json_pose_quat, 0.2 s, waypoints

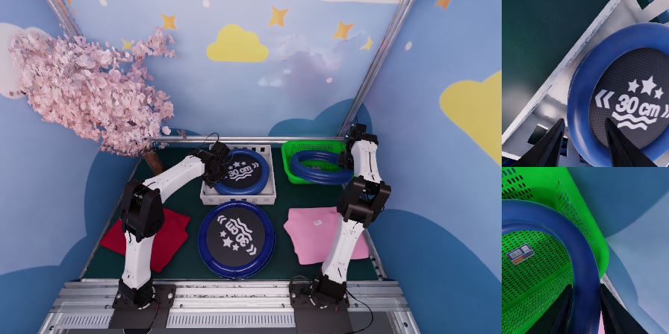R 477 -530 142, 20 -39 -90, -51 -82 24, 39. L 441 93 97, 35 2 -94, 63 -74 22, 57. Camera -53 -55 795, 63 -1 -77, 0 -100 1
{"right": {"position": [0.477, -0.530, 0.142], "rotation": [0.166, 0.944, -0.246, 0.147], "gripper": 0.039}, "left": {"position": [0.441, 0.093, 0.097], "rotation": [0.053, 0.918, 0.355, 0.170], "gripper": 0.057}}

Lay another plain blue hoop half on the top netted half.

{"right": {"position": [0.450, -0.499, 0.213], "rotation": [0.124, 0.933, -0.234, 0.245], "gripper": 0.018}, "left": {"position": [0.393, 0.101, 0.157], "rotation": [0.047, 0.935, 0.310, 0.165], "gripper": 0.058}}
